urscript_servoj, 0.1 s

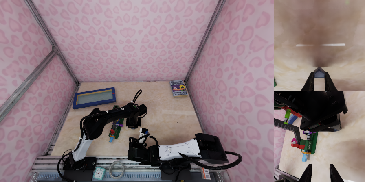R joints 88 67 26 -9 44 90, 126 -38 103, 70 45 -55, -2 -76 -65, 31. L joints -55 128 101 -65 3 -53, 234 -39 27, -9 3 -100, -3 -100 -3, 19. Camera -114 -80 884, 64 1 -77, 0 -100 -2
servoj([1.5415, 1.1716, 0.4572, -0.1487, 0.7662, 1.5640]) # right
rq_move(171) # right
servoj([-0.9554, 2.2424, 1.7577, -1.1387, 0.0492, -0.9231]) # left
rq_move(205) # left

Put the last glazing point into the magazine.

rq_move(169) # right
servoj([-0.9197, 2.0949, 1.7455, -1.1771, 0.0256, -0.8863]) # left
rq_move(255) # left
